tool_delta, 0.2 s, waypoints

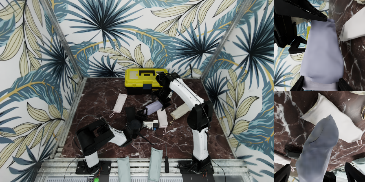R 154 737 467, -23 97 -11, 60 5 -80, 93. L 71 747 416, 46 12 88, 9 98 -17, 52. Camera 881, 1 78 62, 100 -1 0

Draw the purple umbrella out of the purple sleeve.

R503500481501533489501 L506521496471493435459
